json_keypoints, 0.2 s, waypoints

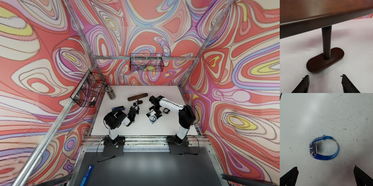R 229 -96 86, -19 8 -98, 83 54 -12, 93. L 348 104 67, 93 -20 -30, -22 -98 0, 51. Camera -108 64 896, 62 0 -78, 0 -100 0
{"right": {"points": [252.0, -105.5, 203.3, 182.1, -126.7, 92.7, 275.9, -65.5, 79.2]}, "left": {"points": [236.0, 128.8, 102.9, 340.2, 69.7, 66.8, 355.5, 138.8, 67.0]}}

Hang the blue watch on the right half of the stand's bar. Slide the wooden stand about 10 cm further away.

{"right": {"points": [251.3, -105.9, 202.8, 182.2, -126.4, 91.5, 276.5, -65.7, 79.0]}, "left": {"points": [237.8, 128.0, 103.1, 342.6, 69.8, 66.7, 357.1, 139.9, 66.9]}}
